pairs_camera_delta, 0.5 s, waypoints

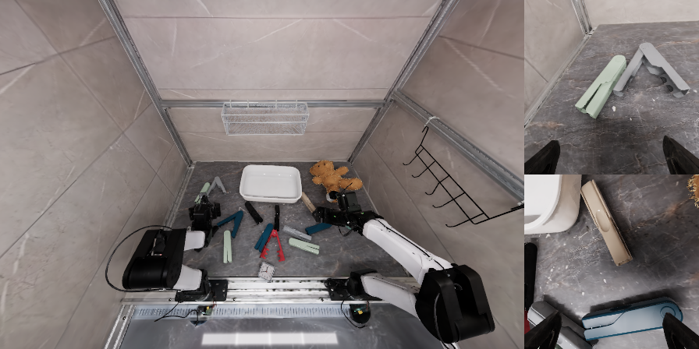R 294 203 757, -25 20 95, 95 22 21, 91. L -299 164 815, -33 -34 88, 94 -11 31, 91. Camera 801, 0 -64 -76

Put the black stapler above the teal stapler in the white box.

R: position x=-6 y=+6 z=-8 rotation rx=-2.1 ry=+10.9 rz=+8.0 grip=-18 | L: position x=+38 y=-9 z=-20 rotation rx=-0.1 ry=+0.0 rz=-0.2
